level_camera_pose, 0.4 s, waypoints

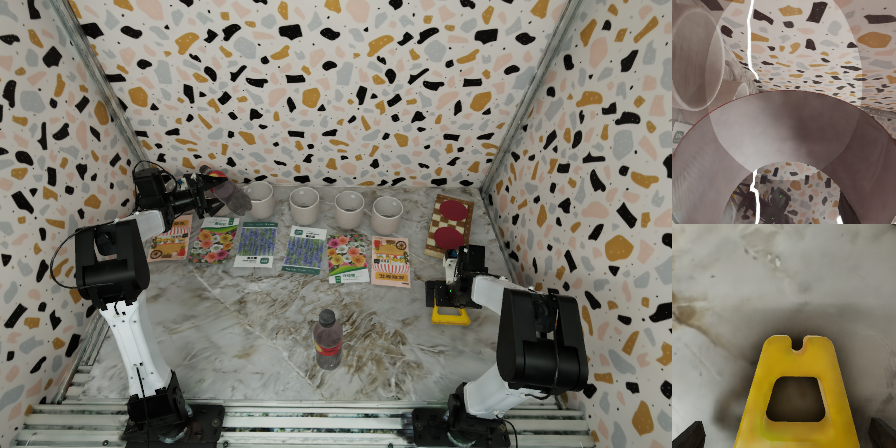R 317 854 449, 0 92 39, 100 0 -2, 94. L -295 687 682, 85 12 52, 0 -98 22, 60. Camera 875, 1 77 63, 100 -2 0
R579713362500592539600500498094 L426672420585512552500402522060

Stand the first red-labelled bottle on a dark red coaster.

R574701366495588547600500509095 L428672419587511549496404529038
